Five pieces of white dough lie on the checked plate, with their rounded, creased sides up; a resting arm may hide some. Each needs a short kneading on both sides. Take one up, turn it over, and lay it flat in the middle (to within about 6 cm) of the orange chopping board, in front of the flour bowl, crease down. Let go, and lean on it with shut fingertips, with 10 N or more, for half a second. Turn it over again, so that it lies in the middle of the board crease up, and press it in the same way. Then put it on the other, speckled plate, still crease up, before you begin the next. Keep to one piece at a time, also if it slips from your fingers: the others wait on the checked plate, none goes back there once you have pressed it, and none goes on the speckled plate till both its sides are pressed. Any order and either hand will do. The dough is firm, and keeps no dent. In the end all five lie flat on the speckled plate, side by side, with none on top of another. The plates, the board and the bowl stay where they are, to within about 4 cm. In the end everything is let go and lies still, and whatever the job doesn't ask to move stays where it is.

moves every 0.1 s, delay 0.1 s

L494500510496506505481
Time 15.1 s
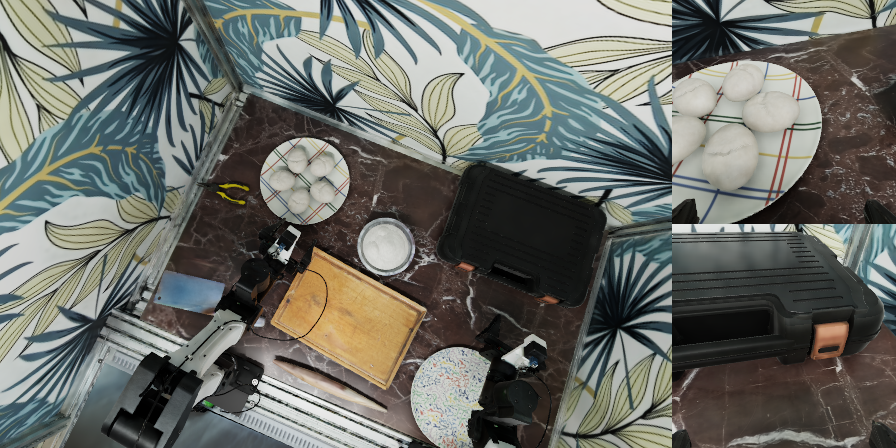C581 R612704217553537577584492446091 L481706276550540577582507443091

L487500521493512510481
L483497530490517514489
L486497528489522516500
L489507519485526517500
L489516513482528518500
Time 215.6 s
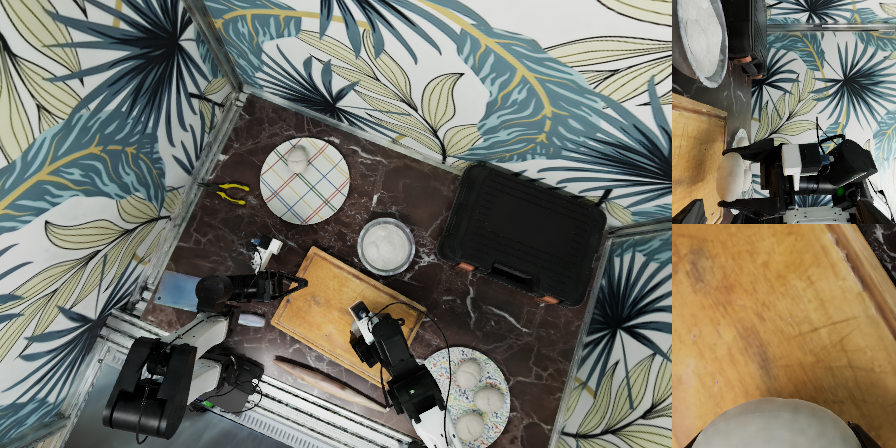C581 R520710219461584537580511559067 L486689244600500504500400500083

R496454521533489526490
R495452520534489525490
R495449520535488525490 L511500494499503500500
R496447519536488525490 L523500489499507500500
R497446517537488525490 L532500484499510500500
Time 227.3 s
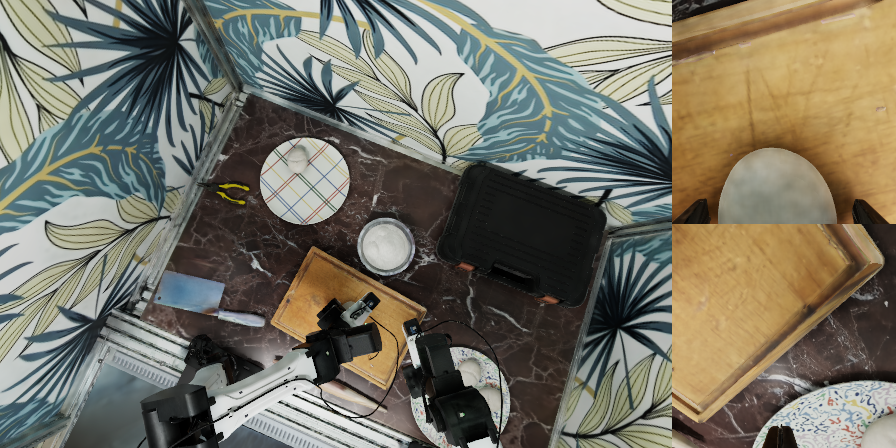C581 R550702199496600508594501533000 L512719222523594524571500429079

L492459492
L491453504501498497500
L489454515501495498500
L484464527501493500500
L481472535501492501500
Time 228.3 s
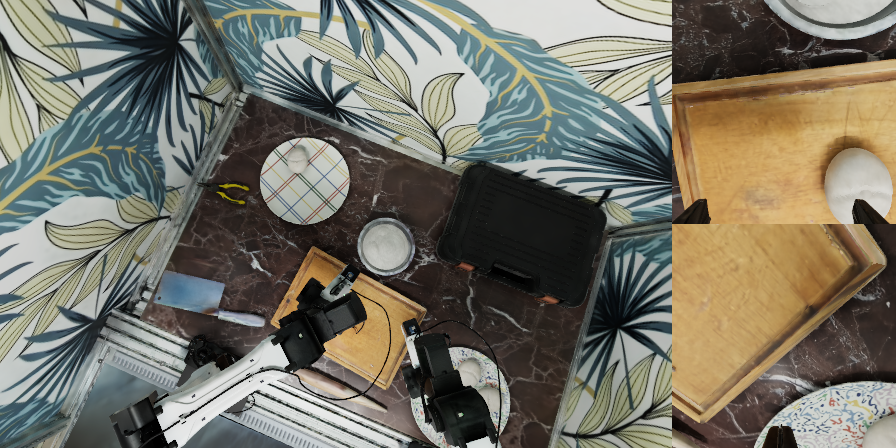C581 R547702200496600507594501535000 L500701240519594529582501443079

R465502523498501499500 L492492540501498498500
R467499523498503499500 L494495541501498498500
R469497520498503499500 L495498541501497498500
R470497518497503498500 L496497542501497497500
R470497517497503498500 L497497544502497497500
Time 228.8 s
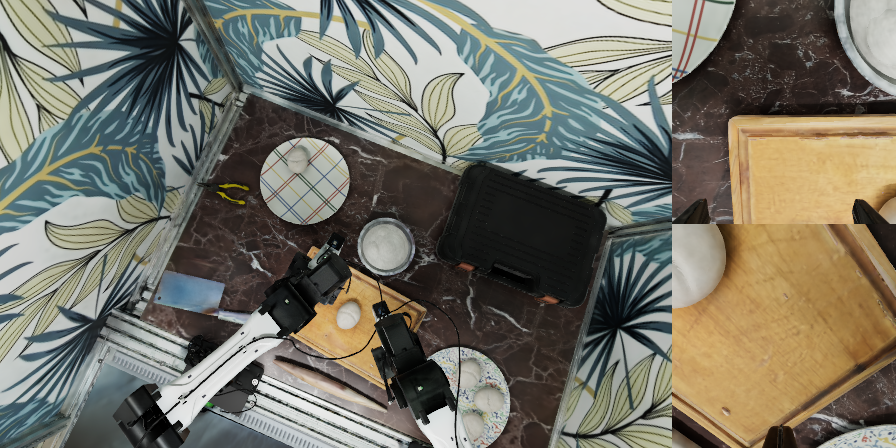C581 R533702209496600507593501536000 L495700254515594531587502450079

R470499517496503498500 L497497545503497497500
R470500516496503498500 L497498545503497496500
R471502515495503497500 L497499545503497496500
R471505514495502497500 L497498545503497496500
R474514512495502497500 L497499545503497496500
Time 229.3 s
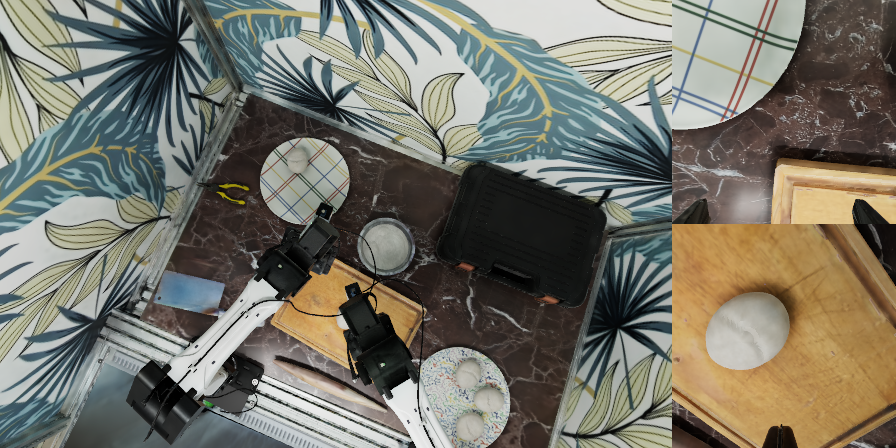C581 R519700218496600505594502535000 L490702270512594533591502459079

R477522510494502497500 L497499545503496496500
R488528505495502497500 L496500545503496497500
R496531501496502497500 L496501545503496497500
R501529499498502498500 L495501545503496497500
R501530501 L494502545503496497500
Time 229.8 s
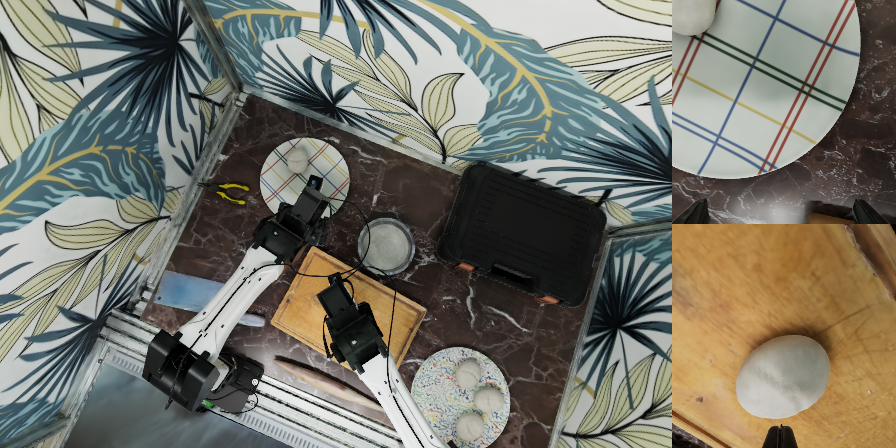C581 R511708221499600500594501534000 L486704287509593536595502469079

R503535498497501497500 L494502545503496497500
R505539495494501496500 L494503544503495497500
R507544490491501494500 L494503543503495497500
R510552485487501492500 L493504542503495497500
R512556483486501491500 L492504542503495497500
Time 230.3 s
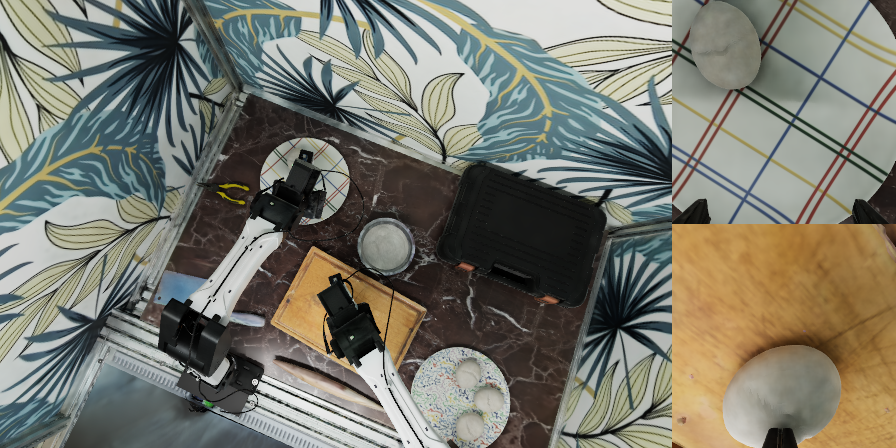C581 R512713221499600499594501534000 L482707303507592538597502477079

R514560480485501490500 L491505541502494497500
R514559480485501490500 L491505540502494497500
R514559480485501490500 L490506538501493498500
R514559480485500490500 L490507535501493498500
R514559480485500490500 L489507533501492498500
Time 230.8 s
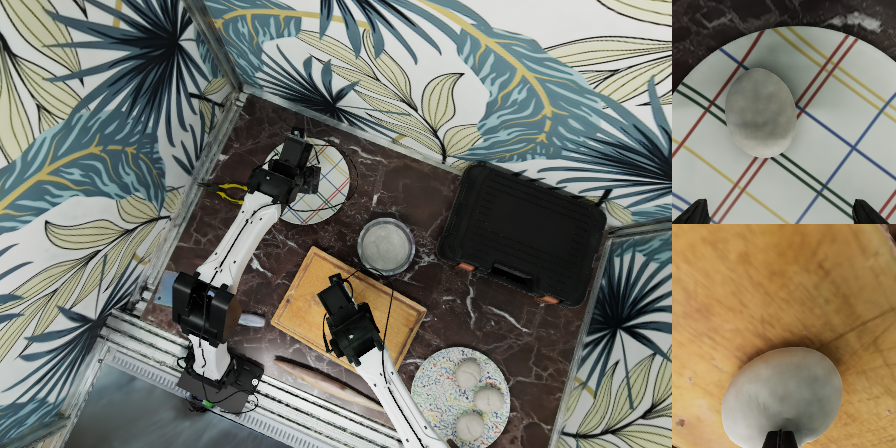C581 R512714221500600499594501534000 L479709316506591541599501485079

R514559480485500490500 L491506521500494499500
R514559480485500490500 L493503512500496499500
R510545486489500493500 L495501505
R506532492493500495500 L497500505
R506530493493500496500 L497500506
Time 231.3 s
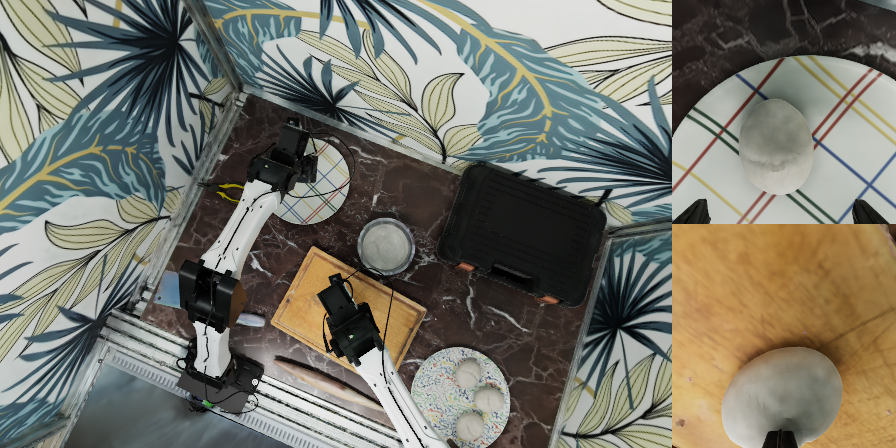C581 R512713221500600499594501534000 L478711322504591542599500490079

R503521497496500497500 L497500506
R502513500499500499500 L497500505
R500506503500500500500 L497501504
R499502504502500501500 L499502502
R499498504
R499495504
